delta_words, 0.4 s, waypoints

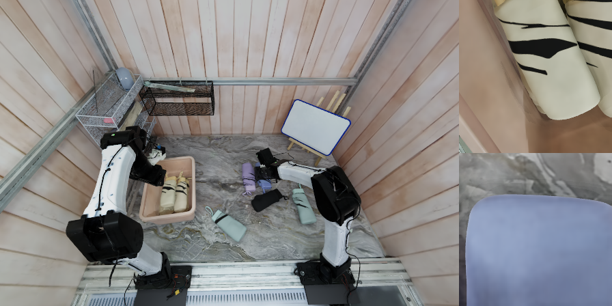R 176 783 497, -5 88 48, 100 0 9, 48. L -300 586 336, -1 100 6, 96 3 -29, 65. Camera 800, 0 77 63, 100 0 0

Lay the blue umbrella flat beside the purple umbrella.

R right 3 up 3 away 6 tipaway 2 cw 1 close 44 L down 1 tipaway 0 open 1
